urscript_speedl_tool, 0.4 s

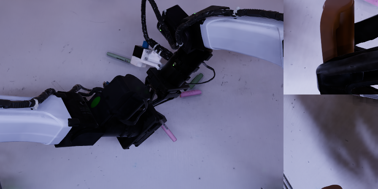R 15 607 356, -56 76 -31, 59 64 49, 17. L 32 613 305, 58 74 33, 65 -67 36, 32. Camera 695, 0 85 53, 100 0 0

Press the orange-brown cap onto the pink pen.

speedl(in_tool([0.008, 0.007, 0.000, -0.24, -0.15, -0.68]), a=5) # right
rq_move(252) # right
speedl(in_tool([0.024, -0.035, -0.102, 0.11, -0.01, 0.26]), a=5) # left
rq_move(165) # left
